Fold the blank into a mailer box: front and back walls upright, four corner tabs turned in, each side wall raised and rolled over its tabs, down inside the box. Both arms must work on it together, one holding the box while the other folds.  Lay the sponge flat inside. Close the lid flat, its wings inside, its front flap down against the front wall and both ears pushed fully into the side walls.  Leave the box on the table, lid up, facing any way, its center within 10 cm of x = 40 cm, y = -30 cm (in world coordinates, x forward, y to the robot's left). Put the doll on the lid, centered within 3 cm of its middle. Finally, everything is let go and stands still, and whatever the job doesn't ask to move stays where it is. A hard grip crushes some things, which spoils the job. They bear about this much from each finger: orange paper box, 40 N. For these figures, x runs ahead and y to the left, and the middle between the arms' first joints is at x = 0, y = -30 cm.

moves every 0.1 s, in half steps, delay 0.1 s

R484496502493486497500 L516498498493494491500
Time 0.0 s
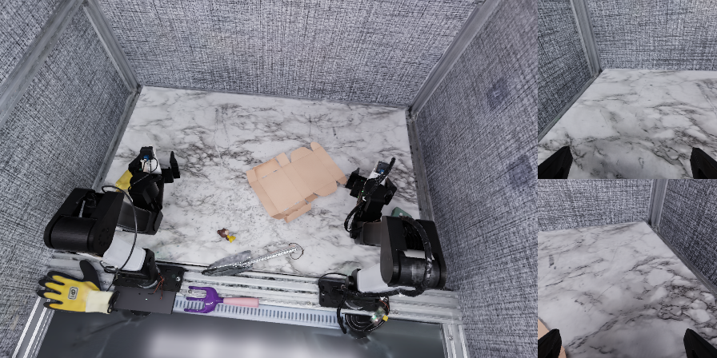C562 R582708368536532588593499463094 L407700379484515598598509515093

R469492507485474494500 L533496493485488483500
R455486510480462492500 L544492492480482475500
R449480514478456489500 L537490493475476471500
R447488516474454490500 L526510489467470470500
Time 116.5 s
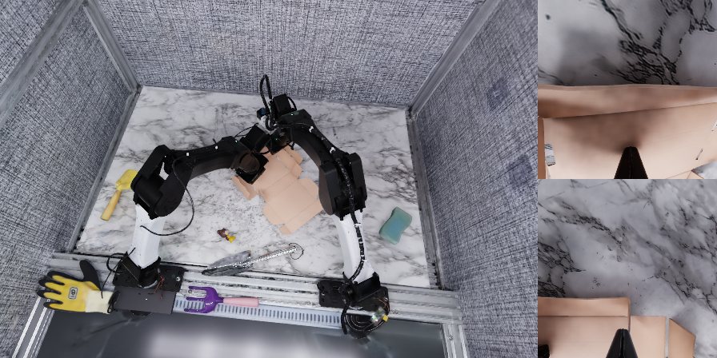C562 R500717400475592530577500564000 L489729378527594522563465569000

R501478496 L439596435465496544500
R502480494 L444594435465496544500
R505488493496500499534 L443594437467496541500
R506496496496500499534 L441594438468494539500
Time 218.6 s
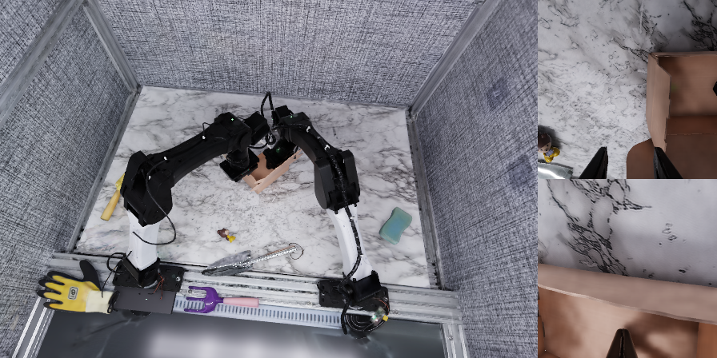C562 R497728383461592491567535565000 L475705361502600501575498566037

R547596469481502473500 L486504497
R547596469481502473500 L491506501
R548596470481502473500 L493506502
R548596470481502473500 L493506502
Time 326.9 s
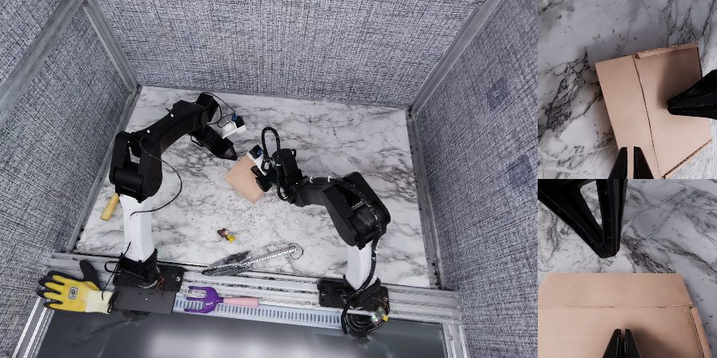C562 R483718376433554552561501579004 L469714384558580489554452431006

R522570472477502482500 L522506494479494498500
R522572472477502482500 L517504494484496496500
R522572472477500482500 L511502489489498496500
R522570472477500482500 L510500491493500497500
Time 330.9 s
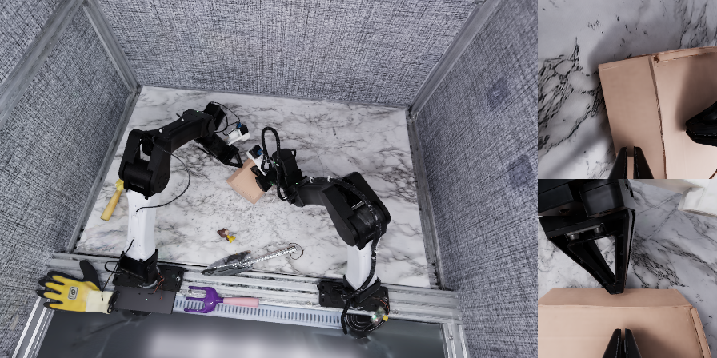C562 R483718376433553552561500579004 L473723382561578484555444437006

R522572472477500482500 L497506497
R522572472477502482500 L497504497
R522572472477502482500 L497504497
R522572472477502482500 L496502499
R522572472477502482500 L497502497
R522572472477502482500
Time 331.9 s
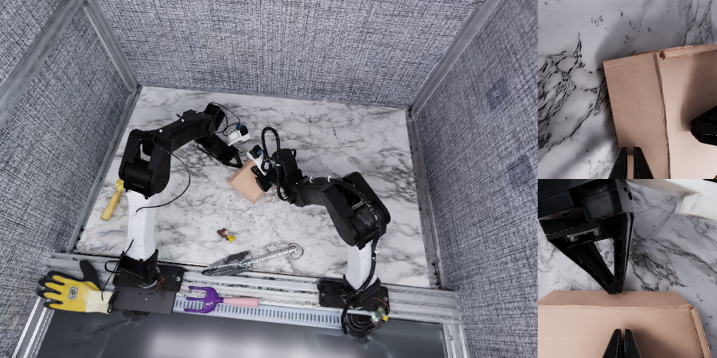C562 R483718376433553552561500579004 L473724382560579484555445437006

R522572472477502482500 L503500497
R522572472477502482500 L506502496
R522572472477502482500 L506504496
R522572472477500482500 L507506494
R522572472477502482500 L509506495
R522572472477502482500 L509508493
R522572472477502482500 L509508493
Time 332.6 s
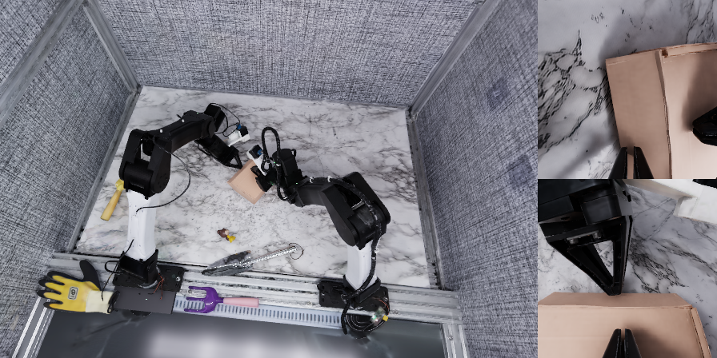C562 R483718376433553552561500579004 L473725382560579484556445438006

R522572472477502482500 L512508492
R522572472477500482500 L511506494
R522572472477502482500 L509504493
R522572472477502482500 L509502493
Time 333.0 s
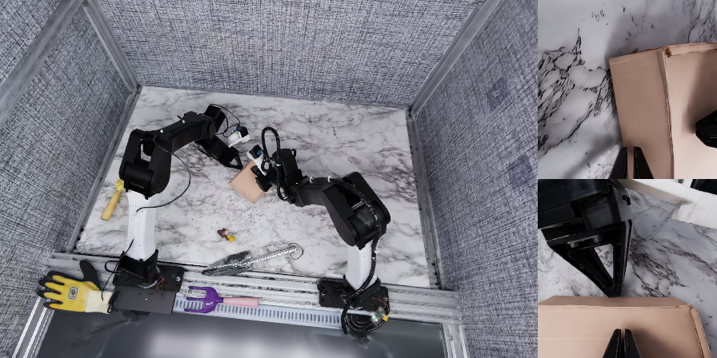C562 R483718376433553552561500579004 L473725382560579484556445438006

R522572472477502482500 L509502495
R522572472477502482500 L509502495
R522572472477502482500 L509500495
R522572472477502482500 L506500496
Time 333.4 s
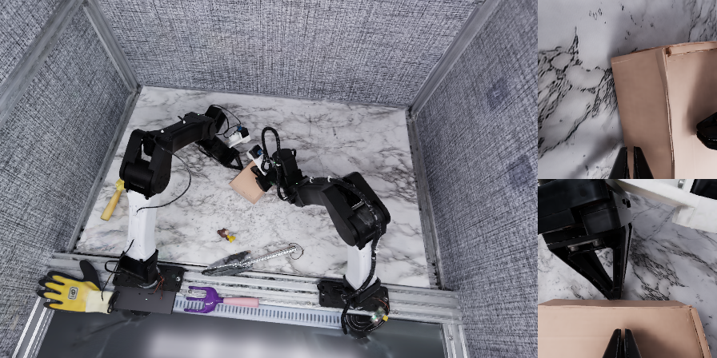C562 R483718376433553552561500579004 L473726381560579484556445438006

R522572472477502482500 L505498498
R522572472477502482500 L504498500
R522572472477502482500 L503496499
R522572472477502482500 L502496501
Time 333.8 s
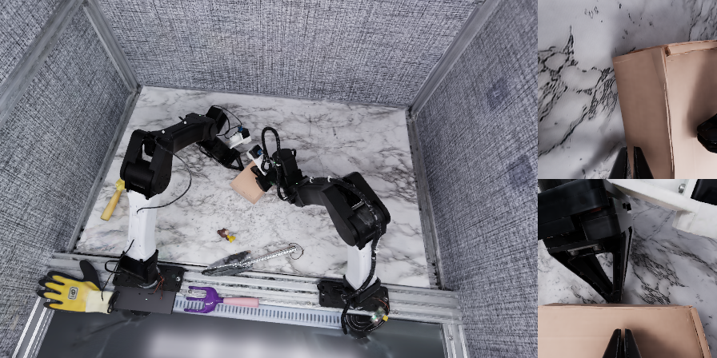C562 R483718376433553552561500579004 L474726381559579484556446437006

R522572472477500482500 L502496501
R522572472477502482500 L502496501
R522572472477502482500 L499496502
R522572472477502482500 L499496502
R522572472477502482500 L499496502
R522572472477502482500 L499496502
R522572472477502482500 L499496502
R522572472477502482500 L499496502
R522572472477500482500 L499496502
R522572472477500482500 L499496502
R522572472477502482500 L499496502
R522572472477502482500 L499496502
R522572472477502482500 L499496504
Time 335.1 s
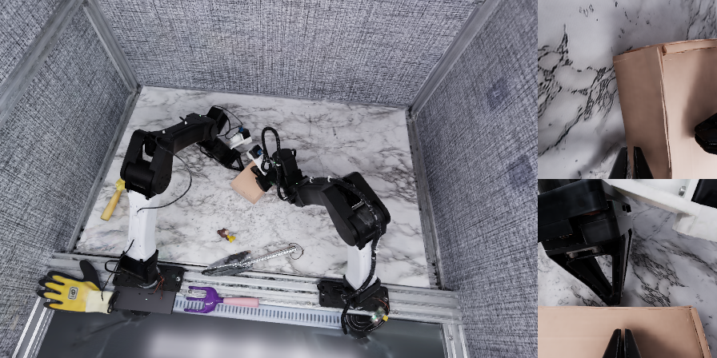C562 R483718376433553552561500579004 L474726380559579483555445437006

R522572472477500482500
R522572472477502482500 L504498500
R522572472477502482500 L508498497
R522572472477502482500 L510498495
R522572472477502482500 L514498492
R522572472477500482500 L516496491
R522572472477502482500 L520496488
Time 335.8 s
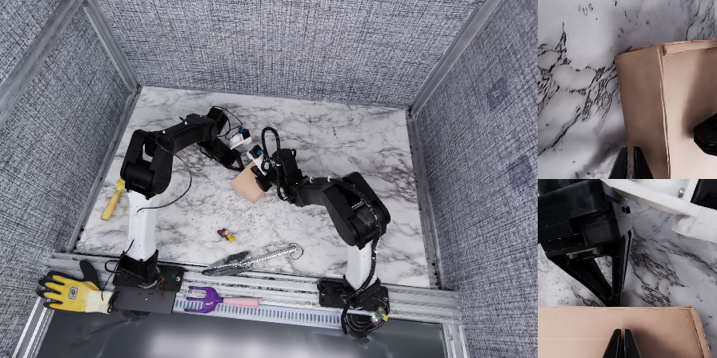C562 R483718376433553552561500579004 L474726380560578483556444439006

R522572472477502482500 L522492487
R522572472477502482500 L526488484
R522572472477502482500 L523486485
R522572472477502482500 L522486487504504501500
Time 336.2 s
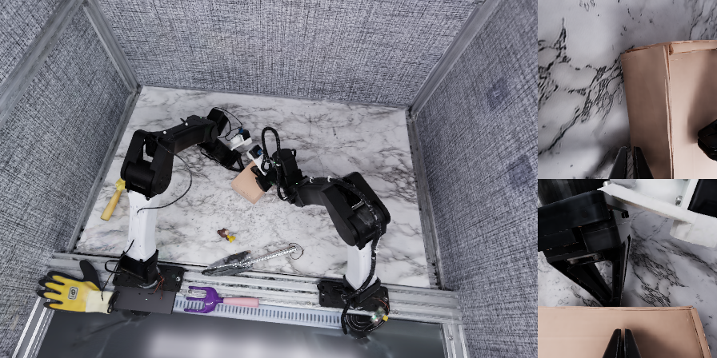C562 R483718376433553552561500579004 L475727380560578483557443440006

R522572472477502482500 L522486487504506501500
R522572472477502482500 L522486487504506500500
R522572472477502482500 L522486487504506500500
R522572472477502482500 L521486489504506500500
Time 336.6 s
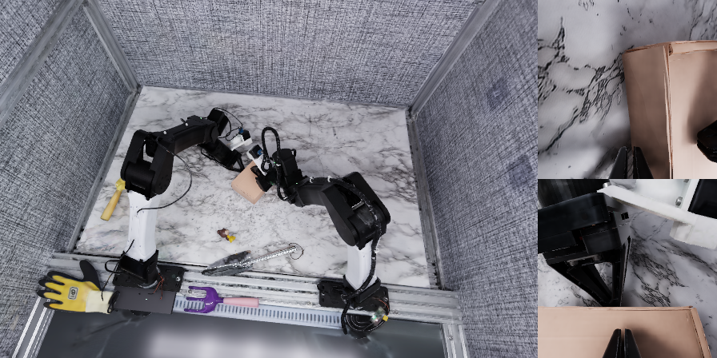C562 R483718376433553552561500579004 L475727379560578483557443441006

R522572472477502482500 L520486488504506500500
R522572472477502482500 L519486490504506500500
R522572472477502482500 L517486489504504500500
R522572472477502482500 L516486491504504500500
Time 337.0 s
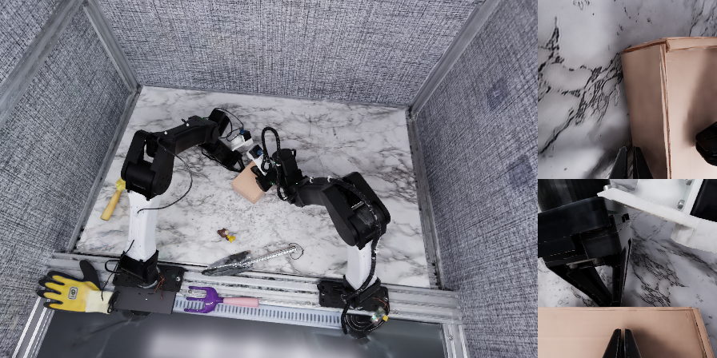C562 R483718376433553552561500579004 L476727379559579483557444440006

R522572470475500482500 L514486492
R522572470475500482500 L513486494
R522572470475500482500 L513486494
R522572470475500482500 L513486494
R522572470475502482500 L502486501
R522572470475500482500 L493486506
R522572470477500482500 L485486511
R522572470477500482500 L476486516
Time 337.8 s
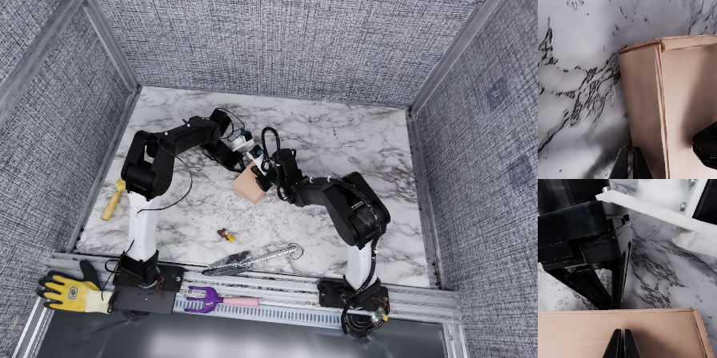C562 R483718376433553552562500579004 L476727379558579484557445439006

R518554477482500486500 L467478517
R510536485488500491500 L462470521
R506520491493500495500 L458466524
R501502498500500500500 L453462531505498498500
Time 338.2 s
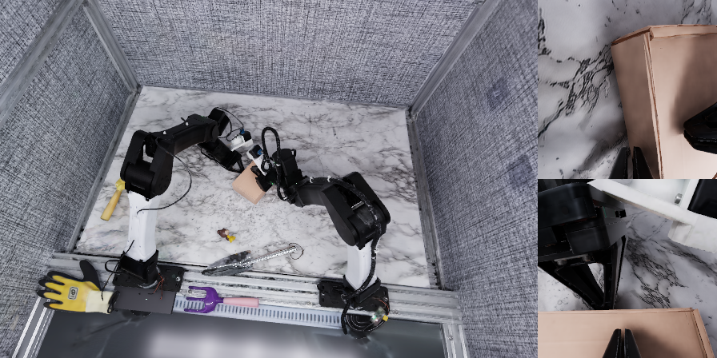C562 R483718376433553552562500579004 L475726377559579481555443439006

R504494495 L449458514518510503508
R507486494 L446456496529520509508
R509478493498500499500 L442450477539530515510
R513470490 L439450470544534519506
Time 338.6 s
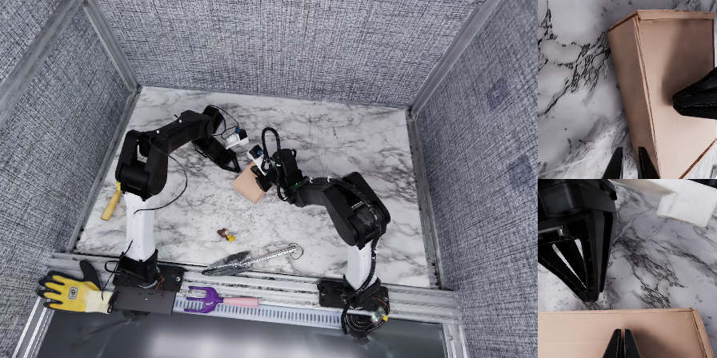C562 R483718376433553552562500579004 L470721376558579479552444435014

R517462489497500497500 L437456469546536520509
R516454491 L436464471545536522506
R520450493 L437470469546536525509
R524450494 L438470471546536525506
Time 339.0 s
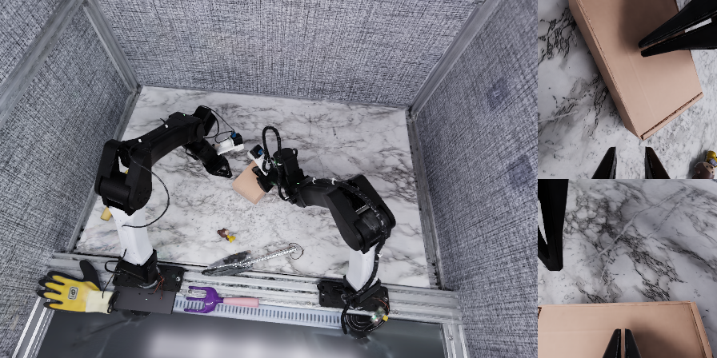C562 R484716374434555551562501579004 L464713367551585484541460418024

R539454494499498497500 L443472471546538525509
R552458494498496495500 L446474472546538525506
R563460493497496492505 L457484466539540526507
R569462488495494491505 L469492464535542527500
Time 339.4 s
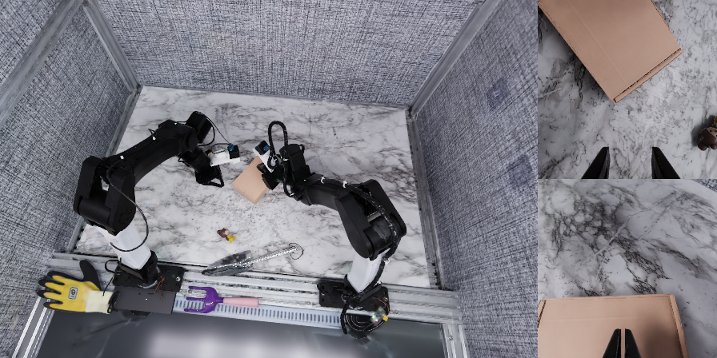C562 R490711375435556552563501578004 L459709357542590490526478406034

R570466485495494491505 L478500463530544527505
R571468483493492491500 L479504460527544525500
R570472480493492491500 L478506457527544525506
R571474478493492491500 L480502458527542525500
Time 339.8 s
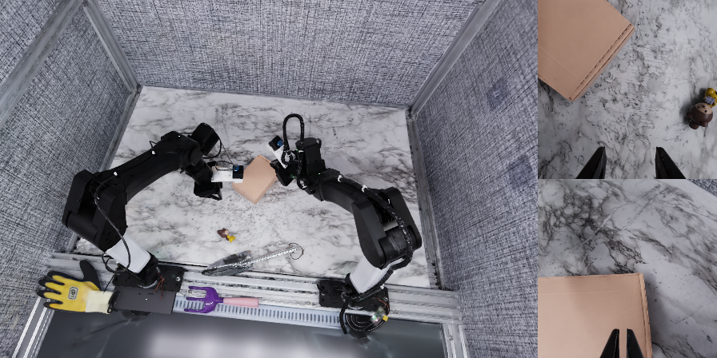C562 R501707375438560551564501577006 L460709347532594491504489401040

R572476481495490491500 L482502459527542525505
R574478482497488490500 L484500459527542525500
R578480483498486488505 L483502461527542524506
R578480483500484489505 L483502461527540524500
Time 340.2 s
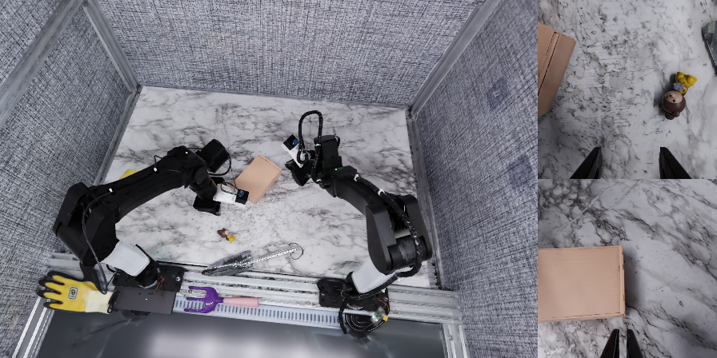C562 R514707374442565548564500577007 L461709335522597492479496402046

R570476485502484490505 L485502468527538524506
R559470487503482493500 L485500477526532521500
R546468488505484493500 L485500488523526518500
R526466489505484498500 L481498505518514514500
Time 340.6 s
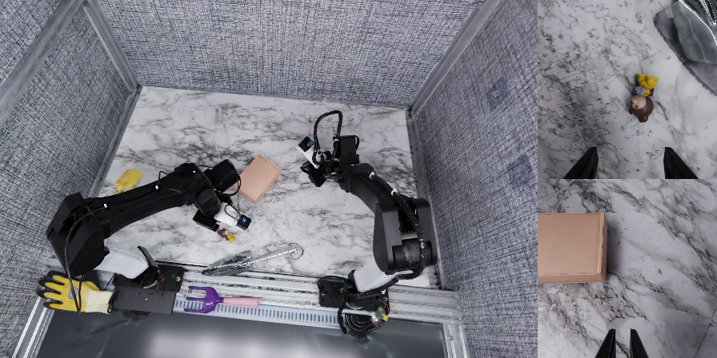C562 R526708373445570545562498579011 L462710324512599495458501409052

R520468488505486498500 L483496511519510512500
R518468492504488500500 L486496509517510511500
R519466495504490500500 L486496508517510511500
R519466497504492500500 L486496508516508508500
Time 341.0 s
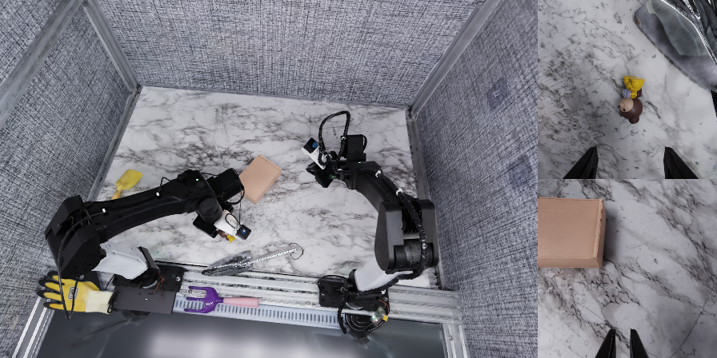C562 R531708372445572543559497581011 L462710321508600498450502414052

R517468496504492500500 L485496511516506508500
R515470495504492501500 L487496512516506508500
R517470496504492501500 L489496513516506508500
R514470497504492501500 L489496513514506508500
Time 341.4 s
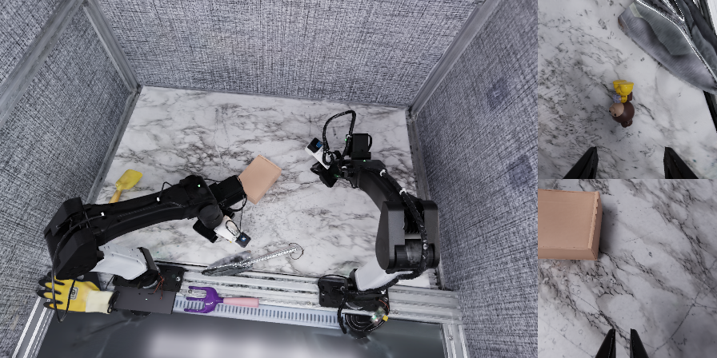C562 R534708372446573542558496581011 L462711318506600499445503417052

R508470497504492501500 L486496518513502505500
R500472496503494503500 L487494523513500505500
R498474495503494503500 L488494525514498503500
R497474497504494506500 L488494525514498503500
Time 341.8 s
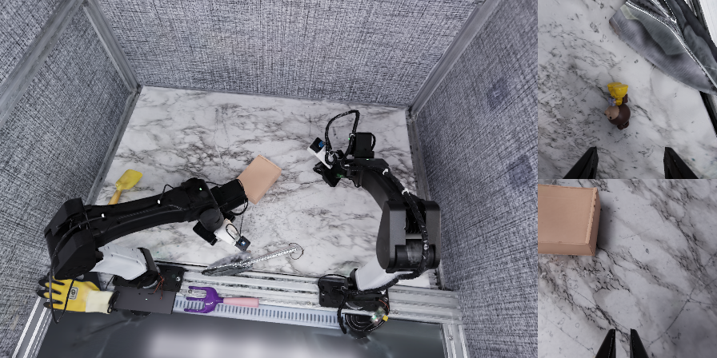C562 R536708372447573542557495582011 L462711317504600500443502418052

R497474497504494506500 L488494525512498503500
R498474499505496504500 L490494526512498503500
R498476499 L491496522510498502500
R498484499 L493498517507498503500
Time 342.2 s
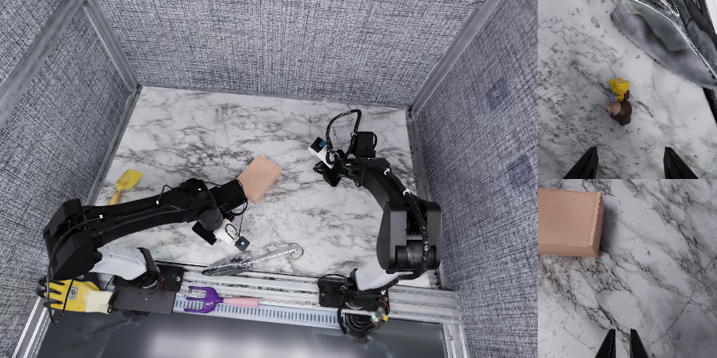C562 R535706372445572541556495583011 L462710318503600503442504419052

R500494500 L497498512
L499498508
L502498505
L503498503
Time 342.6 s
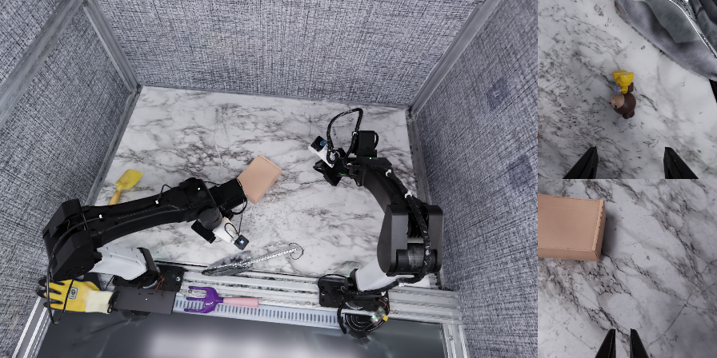C562 R535704372444571542555494583011 L461710320502600506442506419052

L504498500
L504498500
L504498500
L504498500
L504498500
L504498500
L504498500
L504498500
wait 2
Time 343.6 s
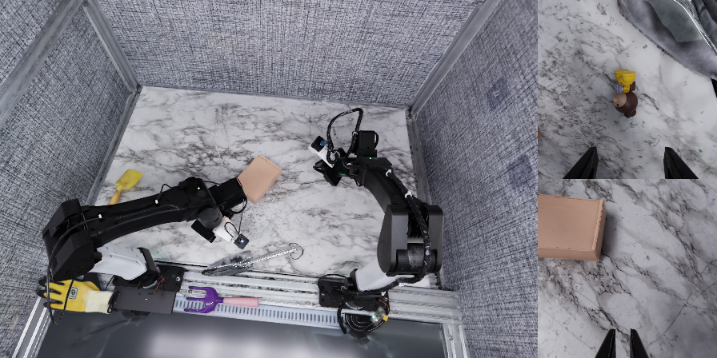C562 R535704372444571542555494583011 L461710320502600506443506418052

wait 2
L505518498
L510534497
L512550498
L508562497
L506560496
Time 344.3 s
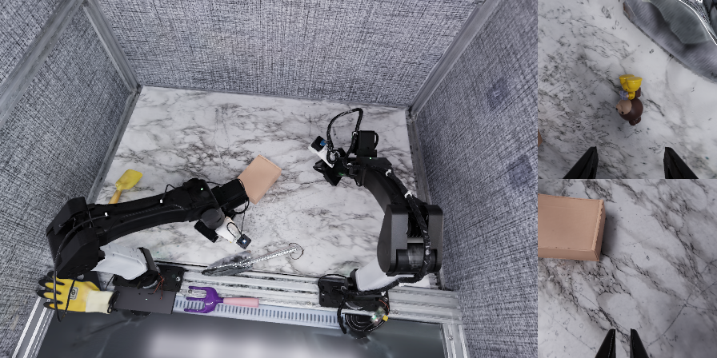C562 R535704372444571542555494583012 L462712321503600506442507419052

L508554497499500497500
L507548498
L503546497
L501542498
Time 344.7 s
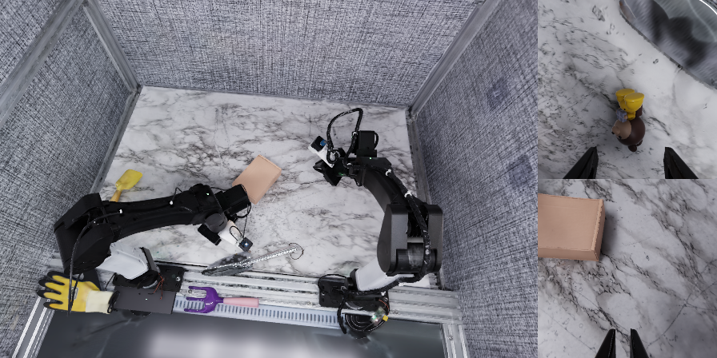C562 R535704372444571542555494583012 L463720321503600506442506419052

L499540497
L499536497
L497532497
L495526496
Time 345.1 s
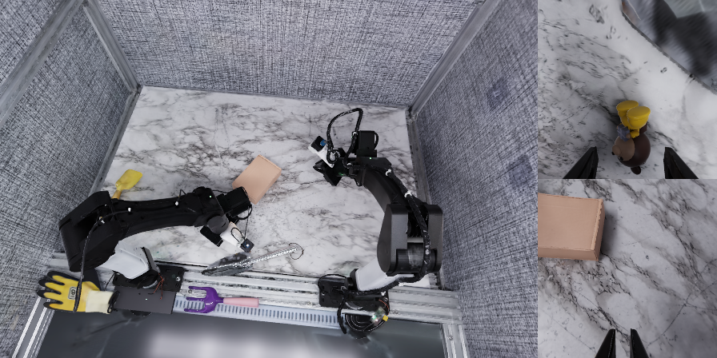C562 R535704372444571542555494583012 L464724321504600506442507419052

L494520493
L492516493499500504495
L488516491499500504495
L488516491499500504495
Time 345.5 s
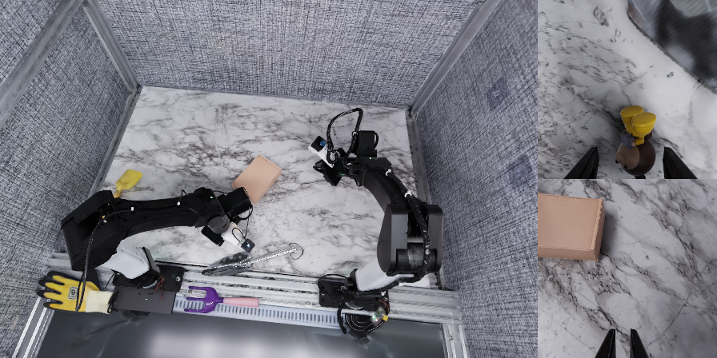C562 R535704372444571542555494583012 L465725321505600507442508419050

L488516491499500504495
L490512494499500504495
L494506498499498502495
L498504499499498502495
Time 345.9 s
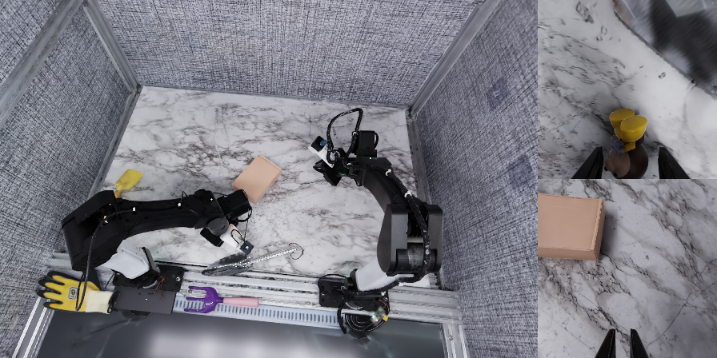C562 R535704372444571542555494583012 L464727320503600506442507419043

L498502499499498502495
L498502499499500502495
L500500500500500500495
L500498500500500500495
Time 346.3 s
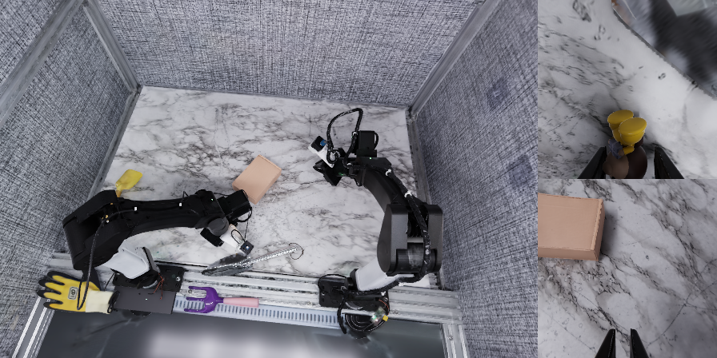C562 R535704372444571542555494583012 L463727320503600505442506418037

L500498500500500500495
L500498500500500500495
L500498500500500500495
L500498500500500500495
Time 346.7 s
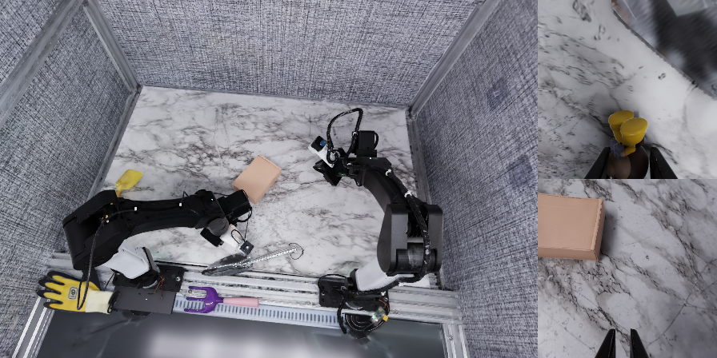C562 R535704372444571542555494583012 L463727320503600505442506418030

L500498500500500500495
L500498500500500500495
L500498500500500500495
L500498500500500500495
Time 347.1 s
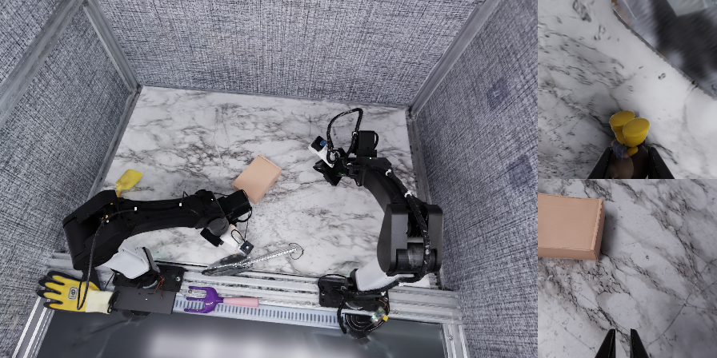C562 R535704372444571542555494583012 L463727320503600505442506418028

L500498500500500500508
hold
hold
hold
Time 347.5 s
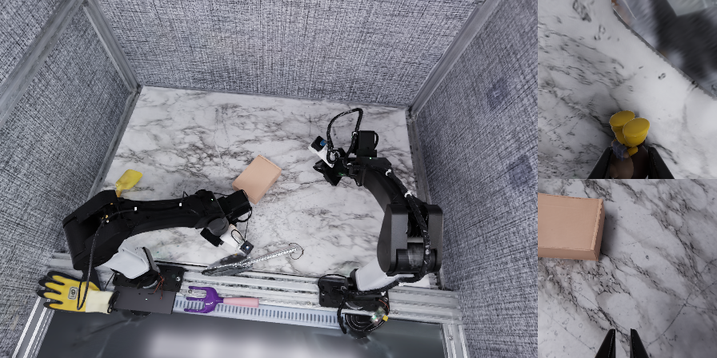C562 R535704372444571542555494583012 L463727320503600505442506418028

L500480504
L503462508
L506446511
L511436515
L506434513
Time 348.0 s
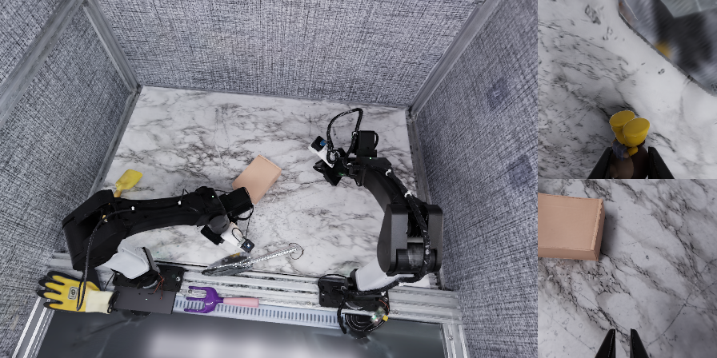C562 R535704372444571542555494583012 L464723321502600505442505418028

L502436512
L497436512
L499436513
L496454509
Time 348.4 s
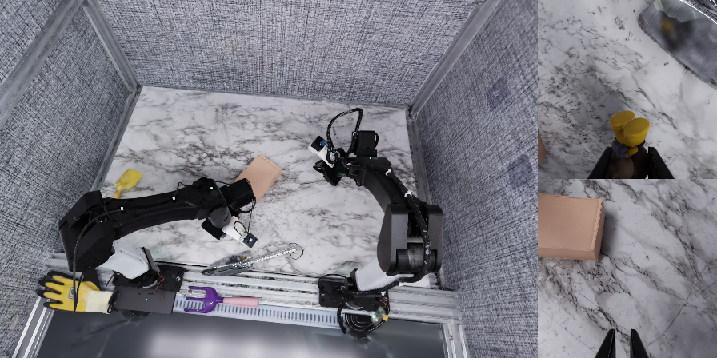C562 R535704372444571542555494583012 L466714323503600505443506418028

L493472506
L490486503
L494488504
L500488506
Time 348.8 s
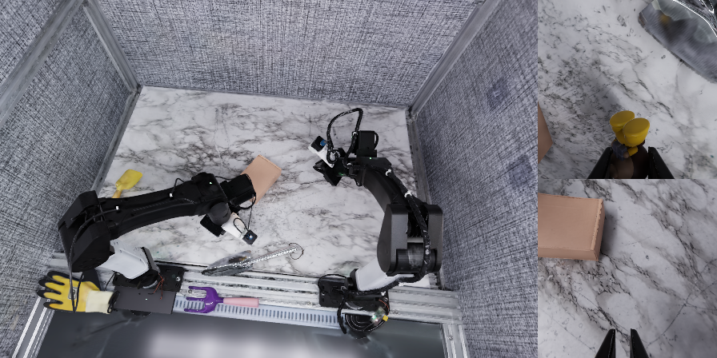C562 R535704372444571542555494583012 L466711323501600504442504418028

L502488507
L503490508
L504490506
L503494503
